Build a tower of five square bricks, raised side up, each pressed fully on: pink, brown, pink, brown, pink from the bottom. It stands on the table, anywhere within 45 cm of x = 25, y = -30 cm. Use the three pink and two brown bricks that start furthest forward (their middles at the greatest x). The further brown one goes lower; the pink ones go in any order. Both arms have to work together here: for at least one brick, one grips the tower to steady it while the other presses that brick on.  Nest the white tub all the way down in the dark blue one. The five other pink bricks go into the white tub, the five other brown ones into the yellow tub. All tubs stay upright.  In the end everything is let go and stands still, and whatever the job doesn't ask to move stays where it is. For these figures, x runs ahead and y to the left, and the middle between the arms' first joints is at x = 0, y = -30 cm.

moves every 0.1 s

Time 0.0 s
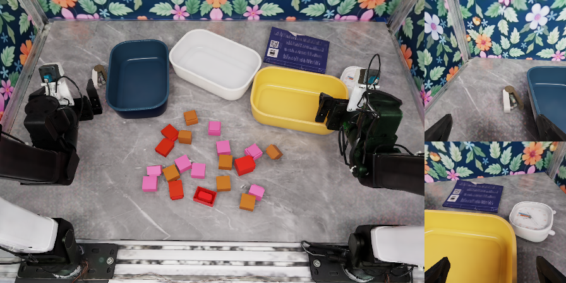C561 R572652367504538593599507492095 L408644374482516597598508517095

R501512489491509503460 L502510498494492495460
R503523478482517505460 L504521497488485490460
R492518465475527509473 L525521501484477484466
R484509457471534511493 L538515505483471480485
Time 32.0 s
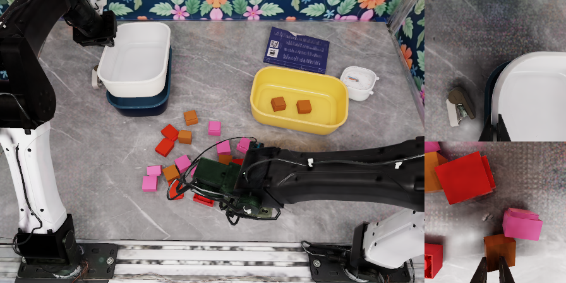C561 R511669307503597525597503478008 L427648410512592536599486502006

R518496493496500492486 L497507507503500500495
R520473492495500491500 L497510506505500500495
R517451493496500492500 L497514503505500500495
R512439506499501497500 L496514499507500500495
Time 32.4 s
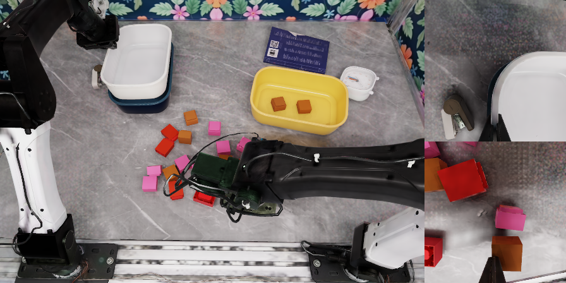C561 R512661307507597524597499477001 L427654412513592538599485502006

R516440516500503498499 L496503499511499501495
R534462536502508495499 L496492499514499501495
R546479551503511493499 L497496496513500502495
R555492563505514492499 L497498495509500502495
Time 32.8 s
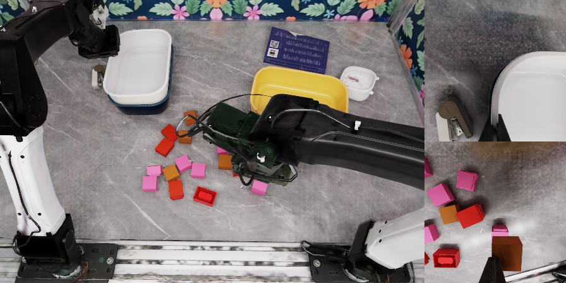C561 R521649320510596526594500465001 L427657410514588546599484501006

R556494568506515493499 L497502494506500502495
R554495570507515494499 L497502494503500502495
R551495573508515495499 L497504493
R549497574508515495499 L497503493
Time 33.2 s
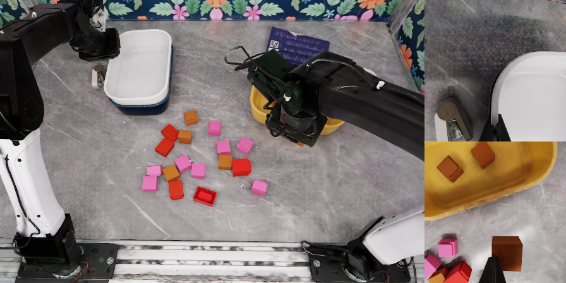C561 R540648342521594527583497444001 L427657410514586549599484501006

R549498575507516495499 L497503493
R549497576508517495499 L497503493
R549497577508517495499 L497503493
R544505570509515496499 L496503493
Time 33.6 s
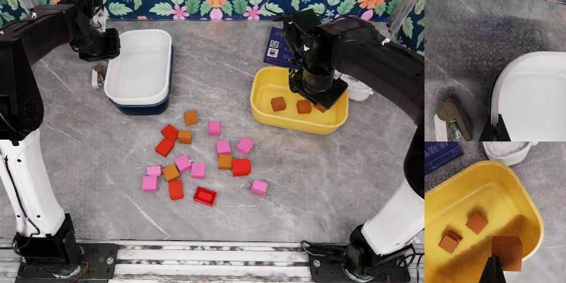C561 R558649366531591527568499427001 L427657410514586549599484501006

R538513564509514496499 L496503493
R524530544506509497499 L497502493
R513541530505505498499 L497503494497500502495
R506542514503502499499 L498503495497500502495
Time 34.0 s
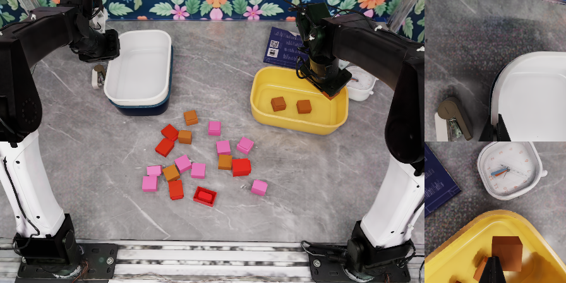C561 R566658378536589528560501420001 L426657409514585550599484501006

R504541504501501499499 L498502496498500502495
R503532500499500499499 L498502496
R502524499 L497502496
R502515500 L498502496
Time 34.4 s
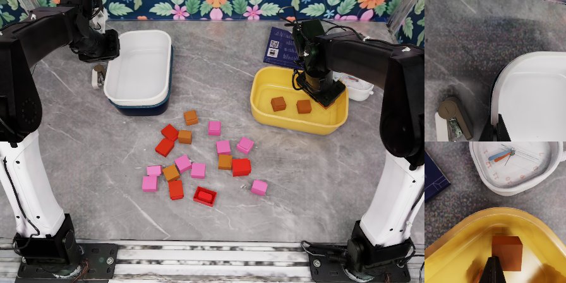C561 R566666378536589528560500420001 L426657409514586550599484501006

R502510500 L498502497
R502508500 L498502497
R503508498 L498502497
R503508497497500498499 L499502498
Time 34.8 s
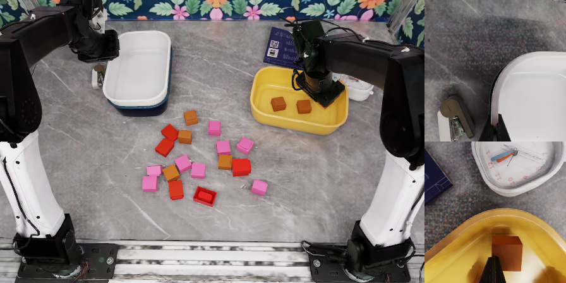C561 R566667379536589529560502420001 L426657409513586550599485500006

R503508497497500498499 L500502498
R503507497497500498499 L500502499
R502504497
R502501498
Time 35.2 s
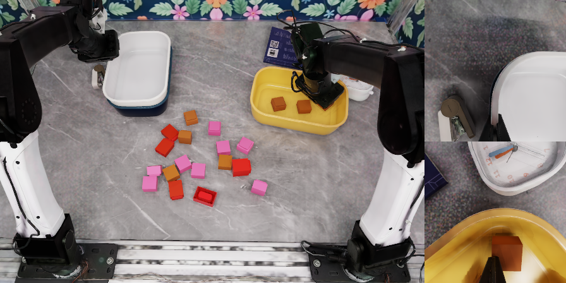C561 R566668378537589527560500420001 L426657409512586550599486500006

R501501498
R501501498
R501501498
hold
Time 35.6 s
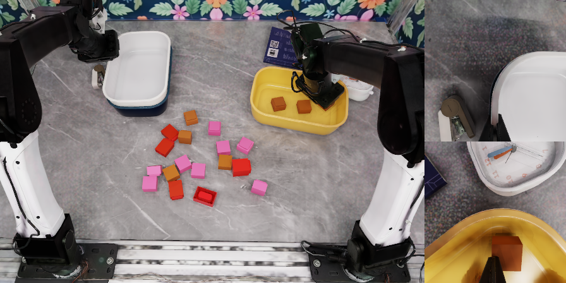C561 R567668378537589527560499420001 L426657409512586550599486500006

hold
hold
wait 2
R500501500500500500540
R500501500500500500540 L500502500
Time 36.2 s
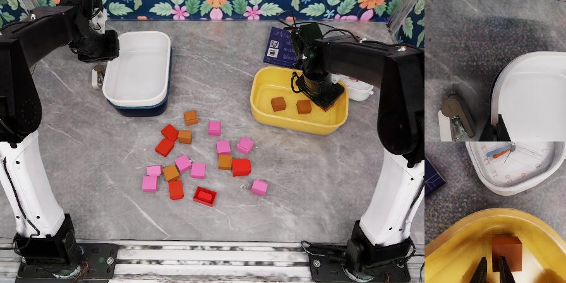C561 R567669378538589527560498420027 L426657409512586550599486500006

R501493497498500500535 L499501499
R501485494497500500510 L498501498500498499495
R498469495497496500505 L497501496500497499495
R493452498499492500500 L495500494499496499495
